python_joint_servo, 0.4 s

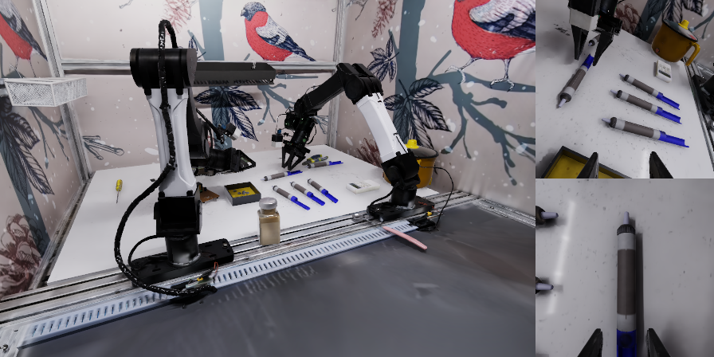R joints 12 127 96 -60 -30 -86, 390 -137 43, -12 51 -85, 99 15 -5, 37. L joints -18 93 32 24 59 10, 272 64 109, 12 -94 -32, -90 -25 37, 40. Camera -511 336 390, 85 -37 -37, -40 -92 0
right.servo_j([0.206, 2.220, 1.678, -1.056, -0.530, -1.507])
right.gripper.move(0.037)
left.servo_j([-0.312, 1.618, 0.557, 0.424, 1.024, 0.173])
left.gripper.move(0.040)

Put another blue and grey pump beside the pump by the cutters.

right.servo_j([0.250, 2.178, 1.633, -0.971, -0.522, -1.445])
